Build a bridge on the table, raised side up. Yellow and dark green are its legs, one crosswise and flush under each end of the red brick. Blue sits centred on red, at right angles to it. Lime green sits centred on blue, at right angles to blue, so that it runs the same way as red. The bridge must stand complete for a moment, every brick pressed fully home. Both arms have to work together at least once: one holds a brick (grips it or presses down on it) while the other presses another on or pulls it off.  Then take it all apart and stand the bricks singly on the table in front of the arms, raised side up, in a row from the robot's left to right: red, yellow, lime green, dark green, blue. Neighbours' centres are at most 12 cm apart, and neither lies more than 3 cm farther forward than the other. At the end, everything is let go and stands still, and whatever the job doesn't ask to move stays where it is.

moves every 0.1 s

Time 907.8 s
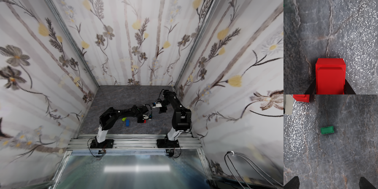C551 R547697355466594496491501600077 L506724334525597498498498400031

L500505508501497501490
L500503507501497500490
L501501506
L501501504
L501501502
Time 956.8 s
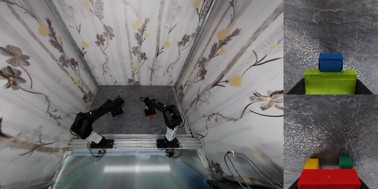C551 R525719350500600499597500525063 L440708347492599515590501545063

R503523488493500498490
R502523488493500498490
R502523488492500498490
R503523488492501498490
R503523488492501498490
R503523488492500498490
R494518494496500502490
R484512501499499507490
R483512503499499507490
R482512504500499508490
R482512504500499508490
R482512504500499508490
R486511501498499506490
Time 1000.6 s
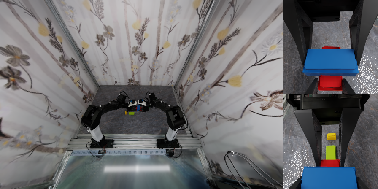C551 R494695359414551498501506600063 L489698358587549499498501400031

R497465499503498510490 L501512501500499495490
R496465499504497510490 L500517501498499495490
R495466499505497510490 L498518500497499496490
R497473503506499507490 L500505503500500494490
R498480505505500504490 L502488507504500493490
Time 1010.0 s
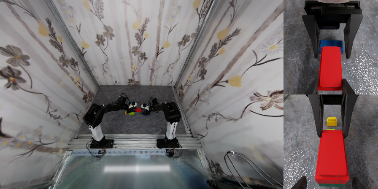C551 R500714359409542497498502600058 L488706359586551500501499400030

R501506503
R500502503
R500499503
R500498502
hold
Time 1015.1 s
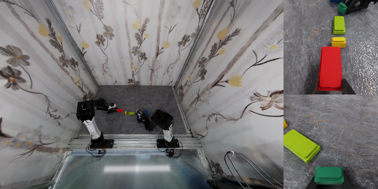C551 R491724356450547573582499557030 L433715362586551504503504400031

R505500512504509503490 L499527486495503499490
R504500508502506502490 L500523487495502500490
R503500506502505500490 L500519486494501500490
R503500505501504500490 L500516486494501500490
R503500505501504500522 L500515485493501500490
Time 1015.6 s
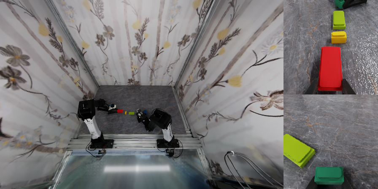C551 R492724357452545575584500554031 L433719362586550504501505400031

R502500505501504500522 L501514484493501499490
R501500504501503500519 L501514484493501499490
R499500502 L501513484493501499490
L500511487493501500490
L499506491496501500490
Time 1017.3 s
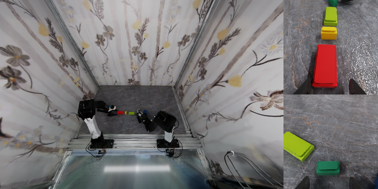C551 R494719354454547575585498553051 L431721358587550499502496400050

R506460493500487501500 L484463510500492504500
R521478499497477498500 L491456509502489506500
R536492502495469494500 L498452510504488508500
R543496500494460493500 L502461506503490507500
R538493493494452494500 L504474504502492505500
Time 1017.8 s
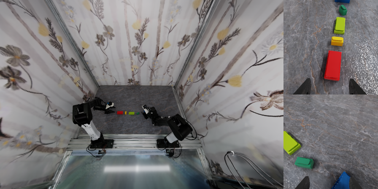C551 R509712360442554561572498570051 L428707360582556511514498401050

R528487488495447496500 L503488503500495503500
R522480487496447500500 L503494502501497502500
R516483482496452501500 L502494503502498502500
R515492477494459502500 L502493504504499502500
R509495476495469503500 L502492504505500501500
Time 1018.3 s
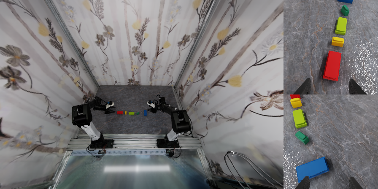C551 R521707365425561526531499595051 L428707360581557512518495402050

R506492481497478505500 L502492504505500501500
R502491484498486505500 L502493503504500501500
R499490488499491506500 L502495502
R498490490500495506500 L501498501
R498490494500497506500
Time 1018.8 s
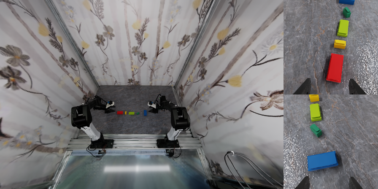C551 R523707362422562513517501598051 L429704361580558514518499402050

R499490496500498506500
R499490497500499506500
R499491498500499505500
R499492500501499503500
R499494500
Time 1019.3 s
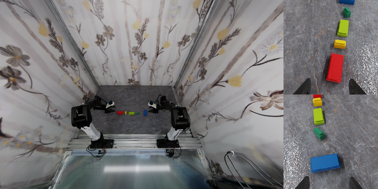C551 R522705361419558512516502599051 L429704361580558514518499402050

R499496501
R500497501
R501498501
R501498501
R501498501
R500498501
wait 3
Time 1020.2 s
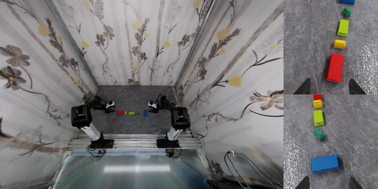C551 R522705361419557512516502599051 L429704361580558514518499402050

hold
hold
hold
hold
hold
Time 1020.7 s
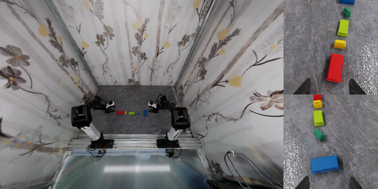C551 R522704361419557512516501599051 L429704361580558514518499402050

hold
hold
hold
hold
hold
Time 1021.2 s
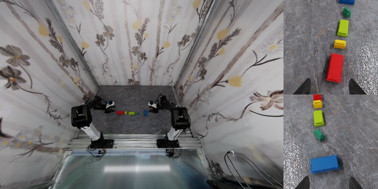C551 R522704361419557512516501599051 L429704361580558514518499402050

hold
hold
hold
hold
hold
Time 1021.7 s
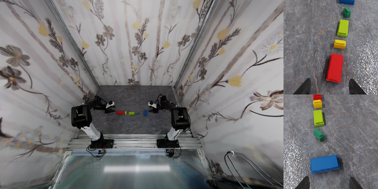C551 R522705361419558512516501599051 L429704361580558514518499402050

done
